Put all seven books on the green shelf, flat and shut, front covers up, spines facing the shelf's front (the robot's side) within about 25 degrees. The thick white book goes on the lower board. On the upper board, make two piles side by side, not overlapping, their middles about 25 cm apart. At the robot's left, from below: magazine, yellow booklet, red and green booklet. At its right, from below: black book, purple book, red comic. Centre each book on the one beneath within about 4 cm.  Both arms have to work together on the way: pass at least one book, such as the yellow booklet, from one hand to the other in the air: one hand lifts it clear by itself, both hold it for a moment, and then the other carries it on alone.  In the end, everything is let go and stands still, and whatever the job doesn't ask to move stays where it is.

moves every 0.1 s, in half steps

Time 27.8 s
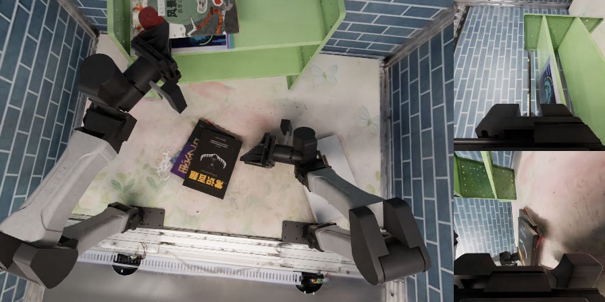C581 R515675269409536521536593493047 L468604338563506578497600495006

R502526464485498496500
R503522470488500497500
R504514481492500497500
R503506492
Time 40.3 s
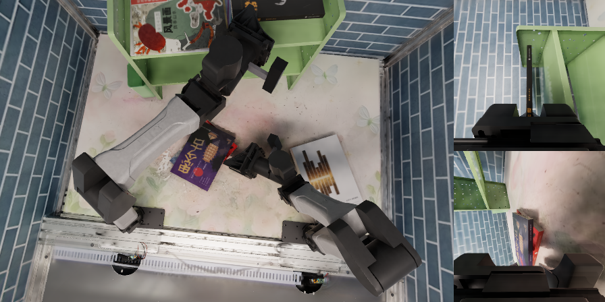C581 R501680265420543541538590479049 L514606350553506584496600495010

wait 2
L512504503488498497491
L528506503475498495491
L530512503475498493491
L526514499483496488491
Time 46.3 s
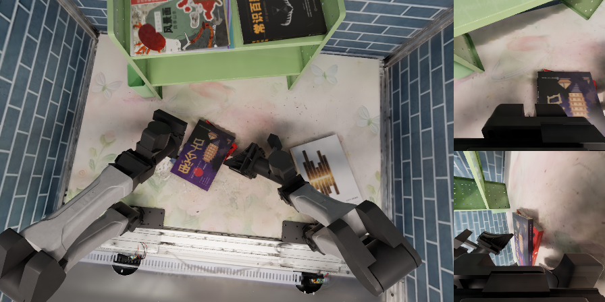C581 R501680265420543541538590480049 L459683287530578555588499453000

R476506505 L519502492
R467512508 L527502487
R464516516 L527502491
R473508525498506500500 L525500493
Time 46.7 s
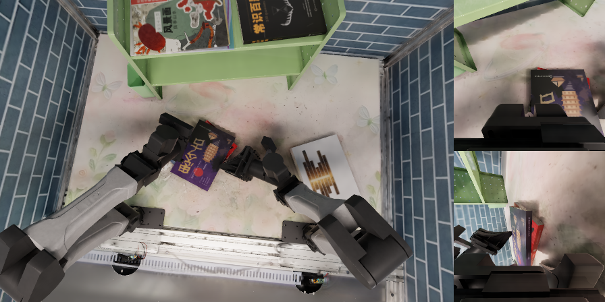C581 R497682262418544538539590480049 L463684284530579554588499452000

R481496530500508502500 L529498493
R489494529502508502500 L537496492
R491494525502508502500 L541494491
R491494525502506502500 L542492493504498496500
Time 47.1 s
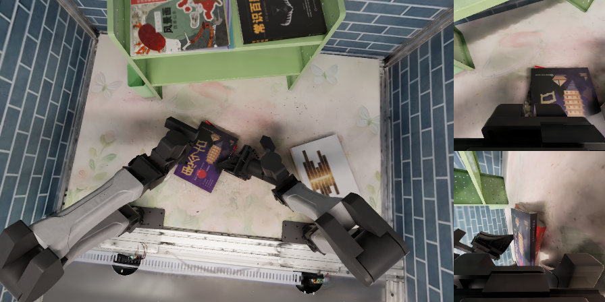C581 R496682263419543539539590480049 L465685282526579555589503454000

R490496523500506500500 L549492491501500492500
R492496519 L559492488499502490500
R497498510 L567494483496504486500
R500504504 L561494483494506485500
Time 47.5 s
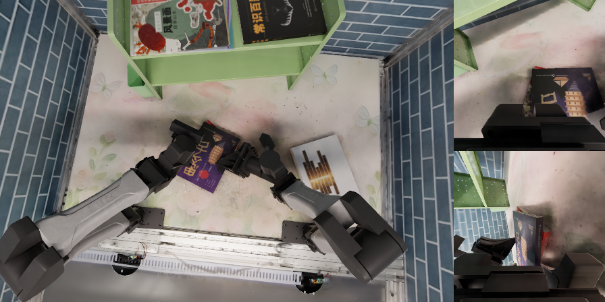C581 R496681266420543541538590480049 L467685282521578559589509456000

L555494486492506483500
L551494486492508481500
L551494486490510481500
R498492500505500508484 L543494489490510481500
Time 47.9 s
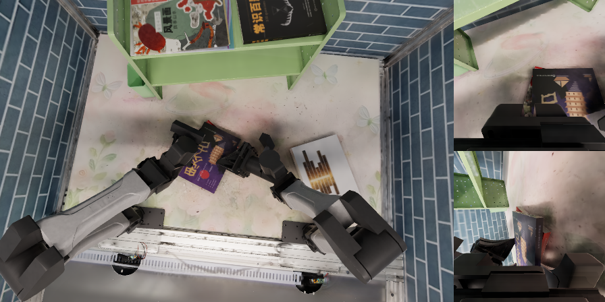C581 R495682266420544541538590479045 L467685282521578560590509457000

R496488502507500513484 L536494494490510481500
R496480500510500519477 L507478507490510481500
R490464503515498525489 L480462520492512483500
R494466501513498525474 L461446530494514485500
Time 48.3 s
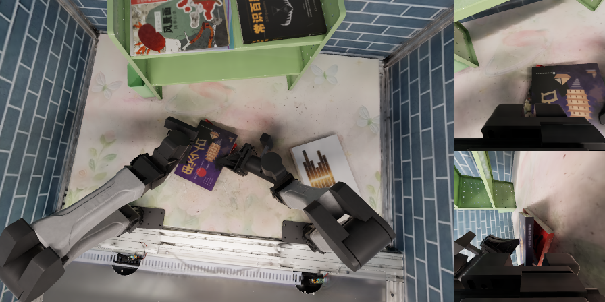C581 R494678268416531545529595488014 L463685282523581554591503458000

R501480492506498521484 L451428546503514488500
R511460487504508520489 L444416560509514489500
R517424486506520521490 L443408569515514490500
R524376497511534527490 L470424554515516492500
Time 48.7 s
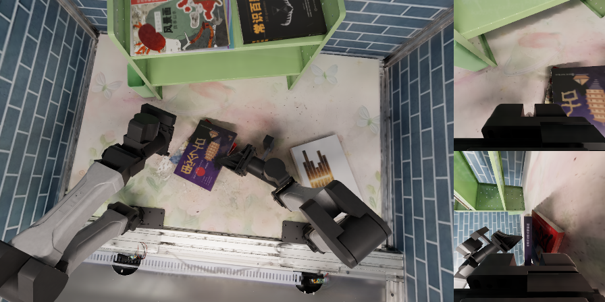C581 R494673268417522551520597490010 L451678288525582551591498458000

R528336513517542530490 L496442537515516494500
R546320533517550528490 L511458525514514496500
R563322545517556522490 L510462521514510496500
R576320554514558517490 L509462523514506496500
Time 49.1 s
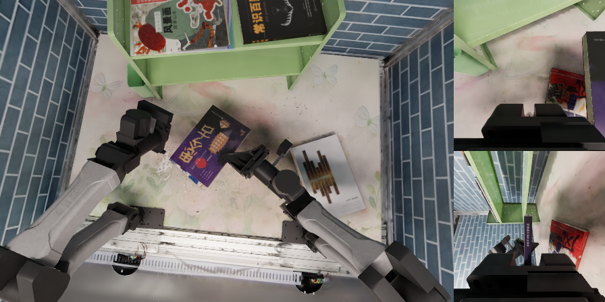C581 R500652270429517569513599489010 L450676289529581550589497454000

R579302562518558516490 L507462523514504496500
R580276566524560519490 L504466522512502497500
R584264565526560521490 L502476514508500499500
R587272563524562519490 L499490506
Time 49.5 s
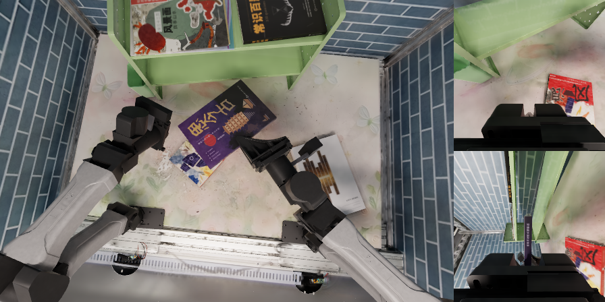C581 R508627279450514586511599490010 L452672291531578554588498452000

R593286560522562516490
R594296566520562514490
R596302570520562514490
R583338600518554514490
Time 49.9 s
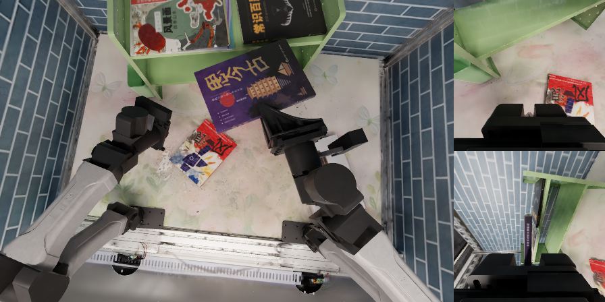C581 R519599290477508597507600493010 L452672291531578554588498452000

R572380623515544512490
R552444641509530507490
R530482646507516505490
R515496637507504505490
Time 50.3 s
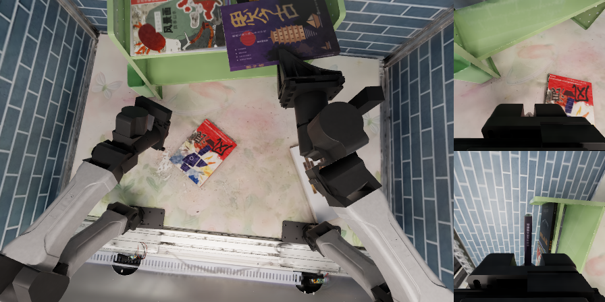C581 R526594313496507600505600493010 L452672291531578554588498452000

R506490628511496507490
R504482612513492509490
R505478602517492508490
R508484592517492508490
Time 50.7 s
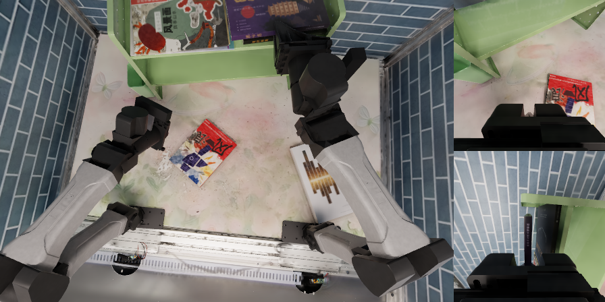C581 R527604338497509599505599491010 L451672291531578554588498452000

R512492589515492508490
R510480553513494507490
R506462521513494507490
R504438500517494506490
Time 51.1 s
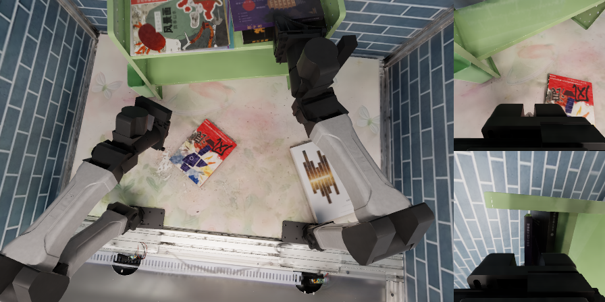C581 R529611347496511599504599489010 L451672291531578554588498452000

R506430495519496506491
R506432495517496506491
R506436495517498506491
R503442494515498504491
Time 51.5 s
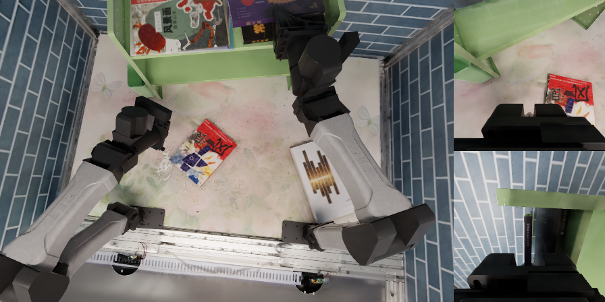C581 R528607348494507600503600493010 L451672291531578554588498452000

R507460493510498503491
R507476493
R507482493
R505484491
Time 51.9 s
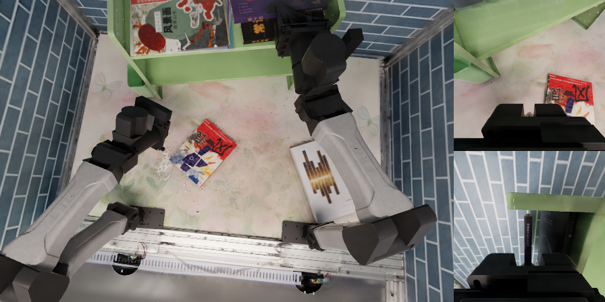C581 R528605348493505600502600495010 L451672291531578554588498452000

R503484492
R501484492
R501490494
hold
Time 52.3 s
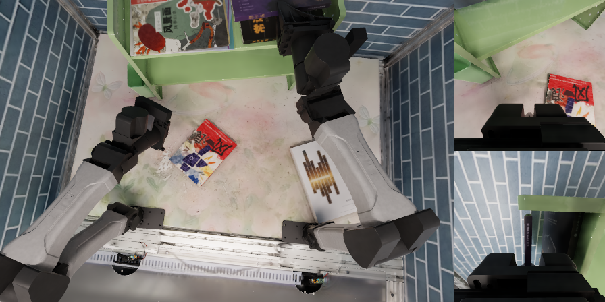C581 R529602347493503600501600497010 L451672291531578554588498452000

R500504500
R500510502
R500510502
R500510502
R498510502
R500508502
R500508502
R500508502
R500508502
R509508489488508499491
R517510476476514499491
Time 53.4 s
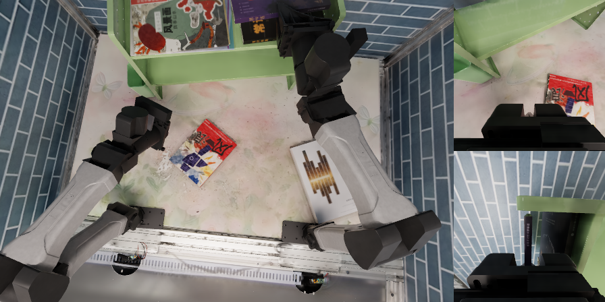C581 R529605346494509599504600491010 L451672291531578554588498452000

R519508474478514500491
R522484478490516505491
R514480482500512504490
R507494491502510504490
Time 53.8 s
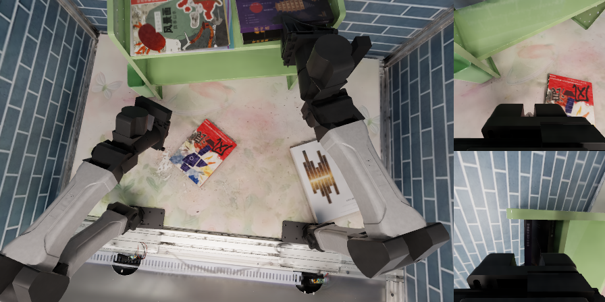C581 R533607343499518598504598482010 L451672291531578554588498452000

R499500494502506504490
R495508494
R495514494486502502514
R493516495474502501500
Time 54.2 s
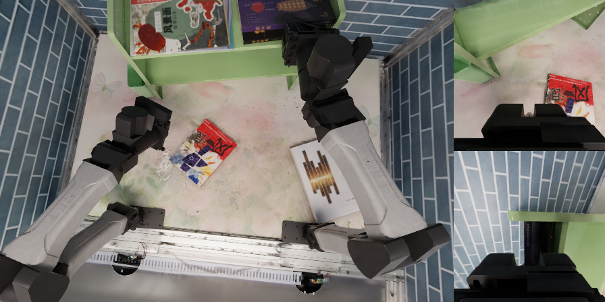C581 R533608343501519598504598481010 L451672291531578554588498452000

R492506497468502500509
R490488505470502501493
R487506513466502502509
R484538520460502498511
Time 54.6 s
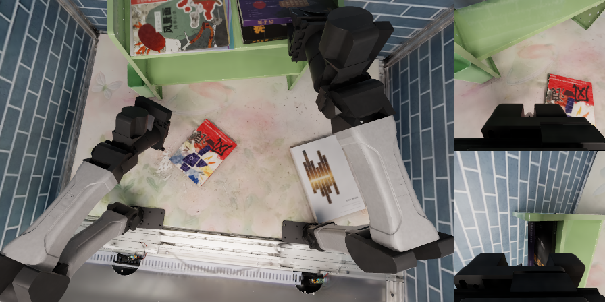C581 R534601339502537593504593463028 L451672291531578554588498452000

R484558524456500499514
R484556524456500499509
R485548512470500499507
R486542502484500502500
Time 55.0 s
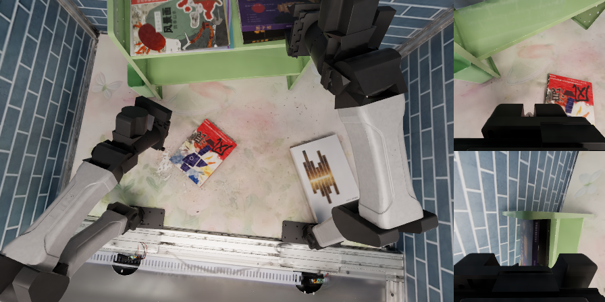C581 R534603340503552585506585448040 L451672291531578554588498452000

R491544489488500501500
R494546479488500499500
R495544468488500499505
R496534464490498499505
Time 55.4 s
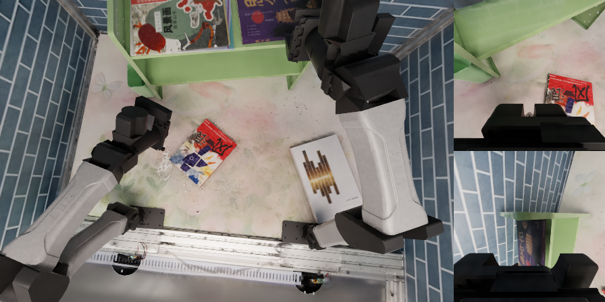C581 R534604337503553585504585447043 L451672291531578554588498452000

R496542426490498499500
R494560394488498497500
R483584367483494496500
R477590366485494496500
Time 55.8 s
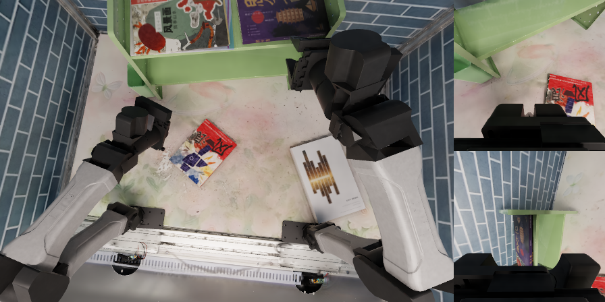C581 R534604319499551586504586449045 L451672291531578554588498452000

R450620389485482496492
R422650412485472496492
R401684426479460492489
R393706423475452489495
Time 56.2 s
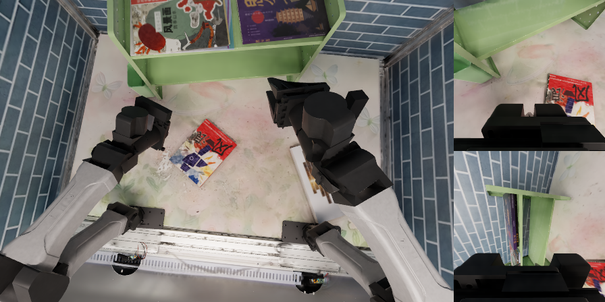C581 R522616304485547587509588453029 L451672291531578554588498452000

R395706409477448488489
R402696392481444488500
R418690374483444488489 L525512505500514500500
R431686365483444488500 L549526509500528500500
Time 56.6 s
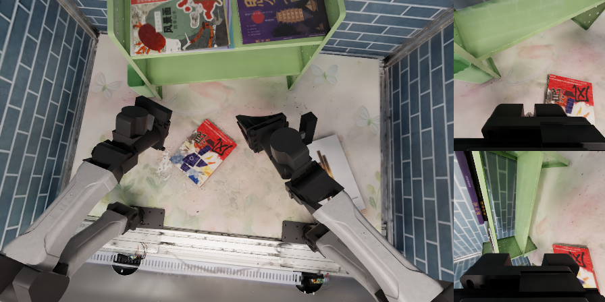C581 R508636292465547581518588456017 L452672292531578554588499452000

R450686355484446486491 L564540511500538500500
R465684347484446486500 L569548505496544500500
R480680353486450483500 L554552500496536500500
R491676362486454483500 L540552498496528500500
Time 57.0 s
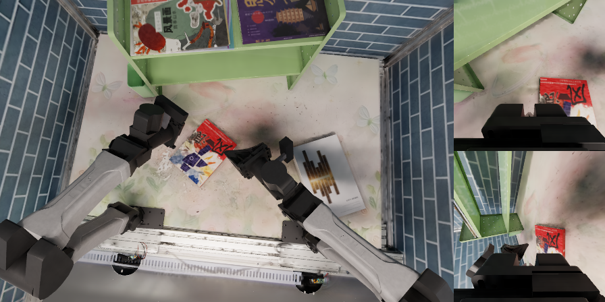C581 R499658270442545568528589465006 L461678295540577549578499438000

R495666400486466481495 L523554493498518500500
R497666434484476480495 L513562487494514503500
R500664462481486476500 L504556477490510503500
R503658470481490476500 L501544476490510503500
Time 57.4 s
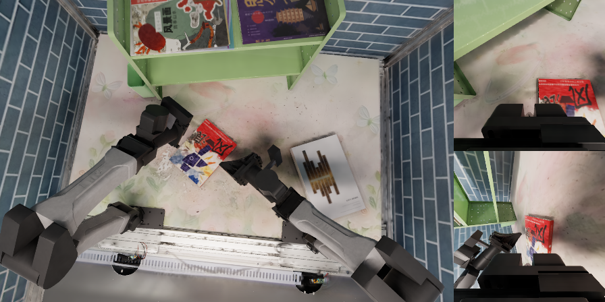C581 R496670265435543562530590470000 L463683296542576549576500435000

R511626469481492478500 L502528482494508503500
R518600464481494478500 L504524483494508503500
R520574464486494481500 L502526484494508503500
R520566466486496483500 L502524484494508503500
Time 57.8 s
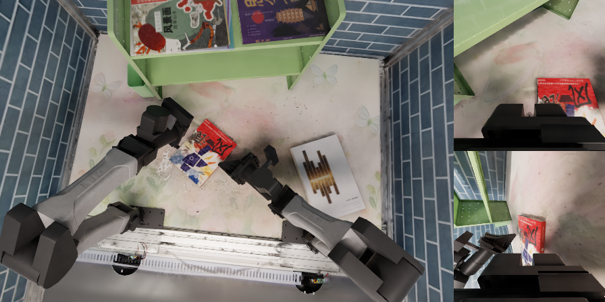C581 R494677266435545561532589469000 L463684295543577548575500434000

R520570466486496481500 L500522486494506501500
R522572463486496479500 L501514490
R519558472488496483500 L502506496
R512536485493498489500
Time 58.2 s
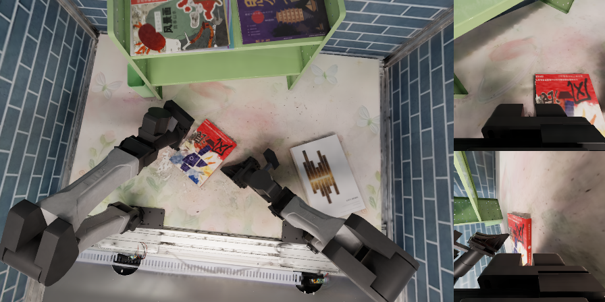C581 R496684262437552557538585465000 L463686294544578545573498432000

R505516493
R504508496
R502504498
hold
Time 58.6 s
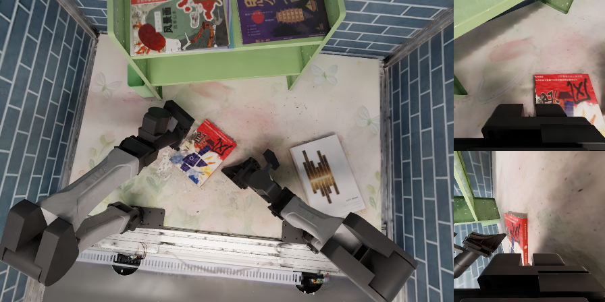C581 R497685261437554556540584464000 L463686294544578545573498432000

hold
hold
R495508507 L508506497
R489516511 L515510492
R486512516 L517510488
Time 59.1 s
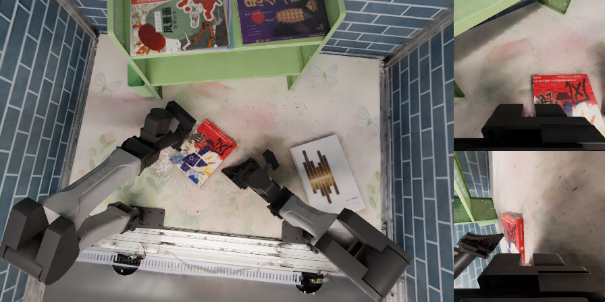C581 R497688261438555556541583463000 L465686293545577545572498431000

R484500518 L511506489
R500500500500500500500 L500500500500500500500
L500500500
hold
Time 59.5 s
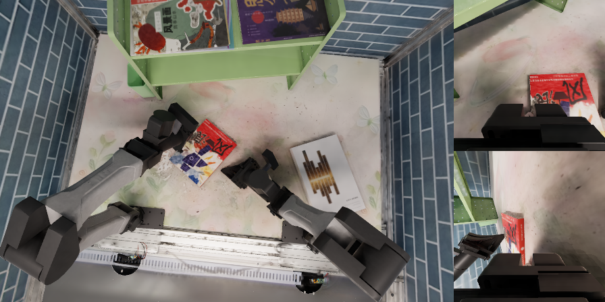C581 R497688261437554556540584463000 L466687292545578544572498430000

hold
hold
hold
hold
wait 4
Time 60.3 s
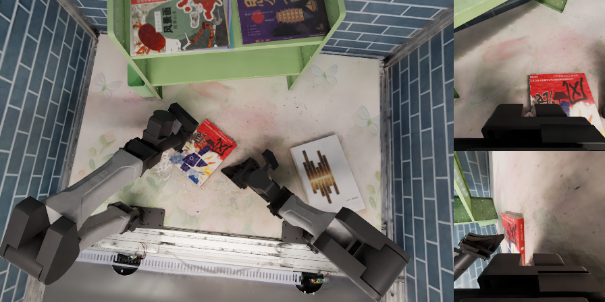C581 R497688261437555556541584463000 L466687292545578544572498430000

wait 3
R495498507502498502500 L500498500500496502500
R491496513 L500498500498492502500
R488498515 L502498498500492502500
R484498520 L506498495500494502500
R482498522 L507498493
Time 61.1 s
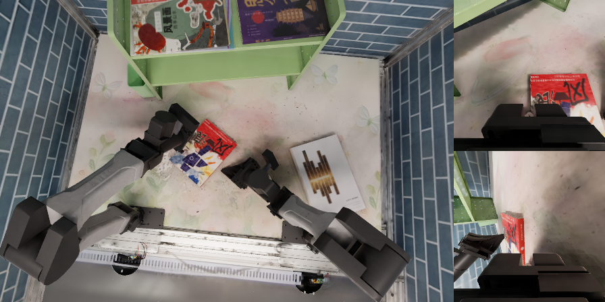C581 R497688261437555556541584463000 L466687292543578545573499432000

R479498524 L509498491
R477498527 L511498491
R475498529 L513498489
R475500529 L511496489
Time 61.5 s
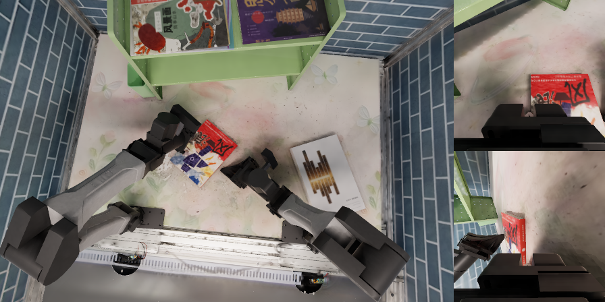C581 R496688261437555555541584464000 L467688291542578546574501432000

R500500500500500500500 L500500500500500500500
L500500500
R504500498
hold
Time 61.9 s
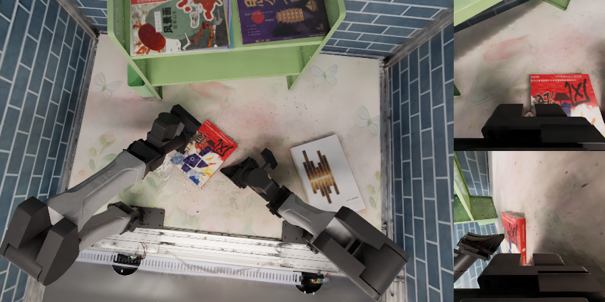C581 R496688261437555555541584463000 L467688291542578546574501433000

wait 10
R502496502 L500498498
R504490504502502502500
R501492506 L502494498498500498500
R497494508 L502494496
R493496513 L502494498
R490496515 L502492498
R490496515 L502492498
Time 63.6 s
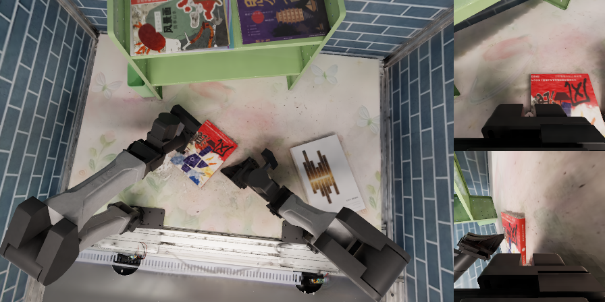C581 R496688261437555554541583463000 L467688291542579546574500432000

R490496515 L502492498
R490496515 L502492500
R490496515 L502492502
R490496515 L504492504
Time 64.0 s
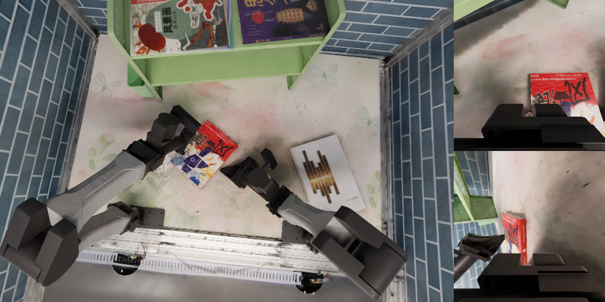C581 R496688261437555555541584464000 L467688290542579545574500432000

R493496513 L504492504
R497496510 L503494506
R499496506 L503494506
R498496504 L504494504
R500496504 L504494504
R501496506 L505494506
R498496504 L503494506
R498496502 L504494504
R498496504 L504494504
R500496504 L504494504
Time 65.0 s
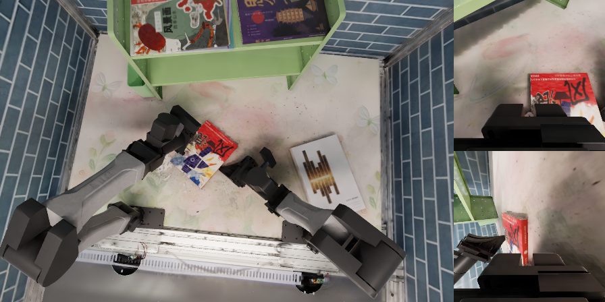C581 R495688262436554555541584464000 L467688290542579545574499433000

R498496504 L503494506
R498496504 L503496506
R498496504 L502496504
R498496504 L502496504
R498496504 L502498504
R500496504
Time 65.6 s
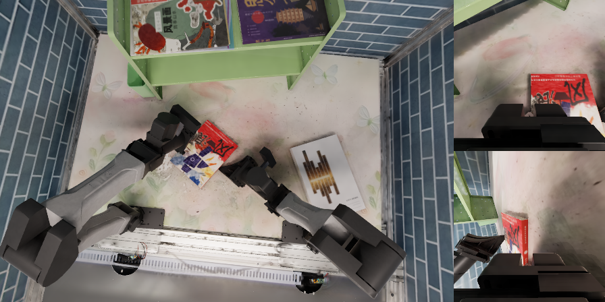C581 R495688262437555555541584464000 L467687291542579545574499433000

R500496502
R500496502
R496496504 L504500498500502498500
R495496507 L506502495
R493496509 L509502493
R491496511 L511504491
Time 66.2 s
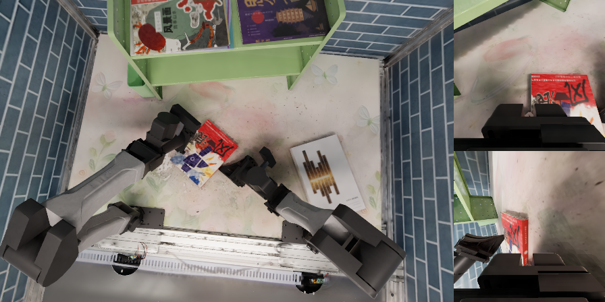C581 R495688262437555555541584463000 L467687291542578546574500433000

R489496513 L513504487
R490496515 L516506484
R491496513 L518506482
R491496511 L518506480496504498500
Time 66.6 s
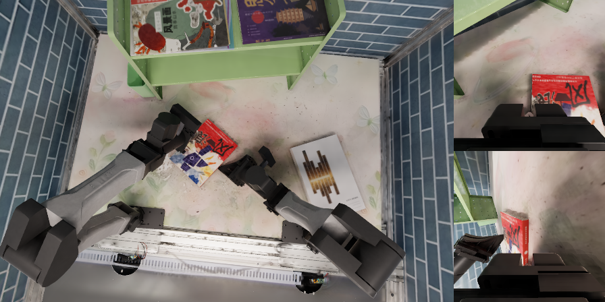C581 R494688263437555555541583464000 L467687292540578548575502434000

R493492511504500504514 L518508480496504496500
R493488509505502506510 L518508480494506497500
R495484509507502507519 L518508478493506495500
R499486506507502507512 L523510471491510493500
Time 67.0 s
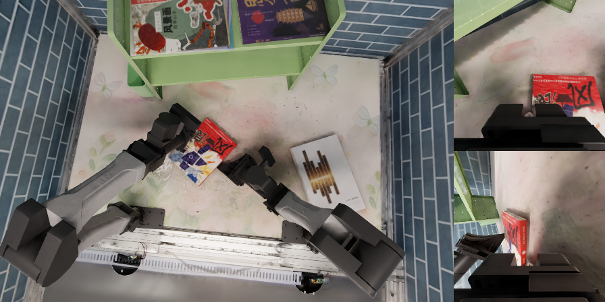C581 R494687263436553555540585465012 L466686293537578551576505436000

R499480506507502507517 L523510471491510493500
R499478506505502506512 L527510467489512491500
R497464508507502507509 L529510467489512489500
R493448509507502509506 L532510464487514489500
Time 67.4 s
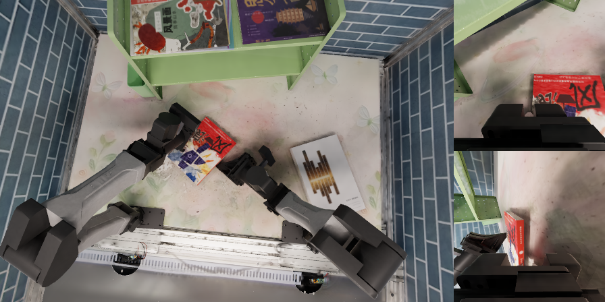C581 R494686263436553556540585466021 L465686294536578552577506436000

R489434513514502517505 L530510464487514489500
R480420520521500524505 L527510467489512491500
R473410525528500535500 L525510469489510491500
R469400528535500544500 L525510469489512491500
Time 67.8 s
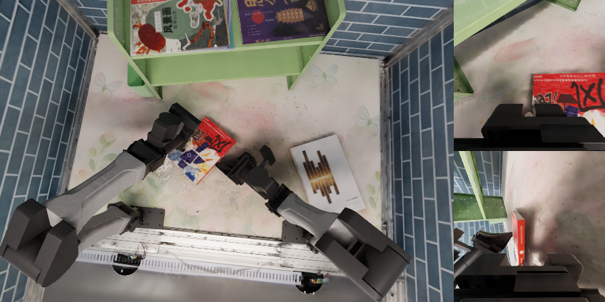C581 R492679265432542560533591474023 L464686294534578553578508438000

R469410528537502548500 L525510471487514487500
R478446521533502543500 L525510473484516486500
R493494507512500521510 L510510485487512489500
R502508498499498506510 L488510501492506497500
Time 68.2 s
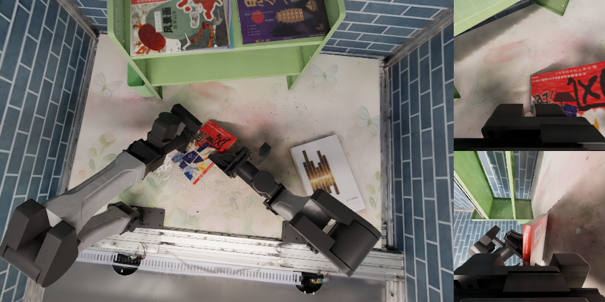C581 R487669270427515566513599492034 L469686292544577546573499432000

R499488494496498504513 L481510506
R498478496499498506508 L481512506
R498474496501498508505 L481512508501498508500
R496462496503496512500 L479512508501498510500
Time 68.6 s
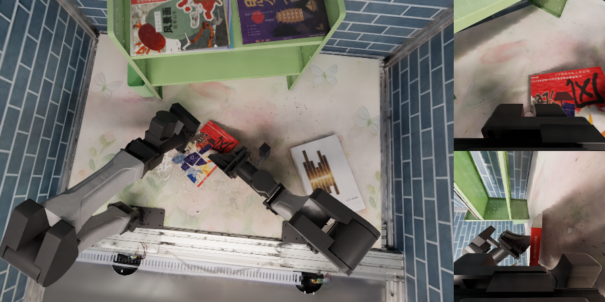C581 R488672270427519566516598489045 L469686291547577544572496431000

R496460496503496512500 L477512509501496510500
R496460496503496512500 L477512511501496510500
R496460496505496513500 L479512508501498508500
R496458496505496513500 L481512506501498508500
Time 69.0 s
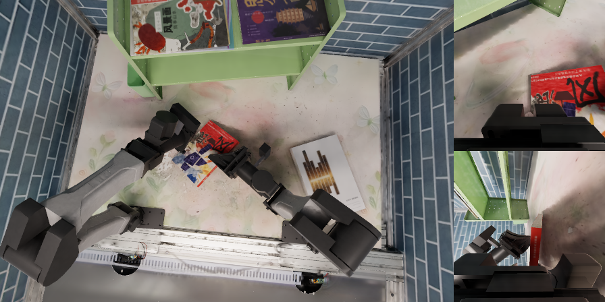C581 R488671270427518566515598490045 L469686291547577544572496430000

R496464496503496512500 L483510506501496508500
R498474496503498510500 L487506505501496506500
R498486496501498506500 L489504505501496506500
R498498496 L490502505502496504500
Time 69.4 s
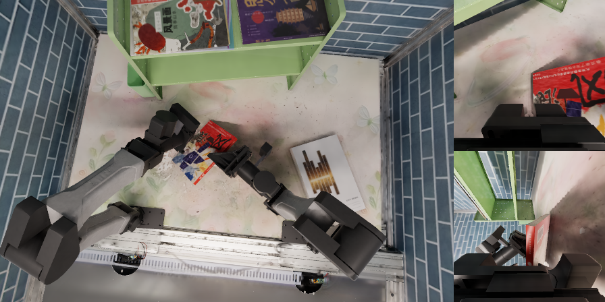C581 R488667271427513567510599492045 L467687291545578543572497431000

R499502494 L494500505
R500502496 L496500504
R500504496
R500504496
